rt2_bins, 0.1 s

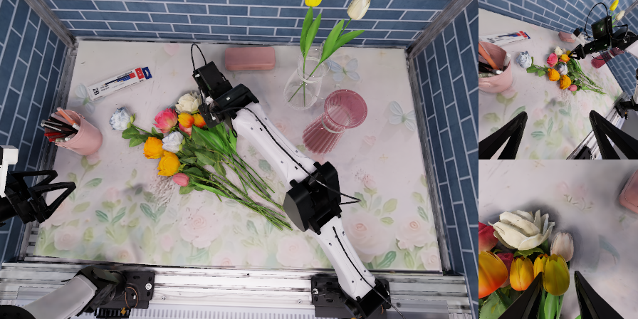R 485 68 45, 37 24 -90, 56 -83 1, 44. L 236 380 196, 59 -59 -54, -35 -80 49, 92. Camera 146 -9 747, 26 0 -96, 3 -100 1

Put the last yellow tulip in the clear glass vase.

0 128 128 128 128 128 128 135 128 128 128 128 128 128 0
